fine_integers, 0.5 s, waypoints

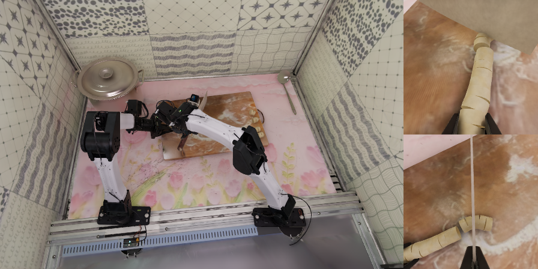R 363 45 124, 60 -23 -77, -35 -94 1, 3. L 388 153 35, 21 -85 -48, -97 -24 1, 25. Camera -185 20 944, 51 -1 -86, 1 -100 2
36335,4480,12355,27906,-4924,10108,309,38831,15340,3460,17883,-13907,10539,2529

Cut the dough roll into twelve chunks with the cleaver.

36273,4656,13556,27809,-4807,10053,0,38834,15351,3460,17909,-13881,10573,2486
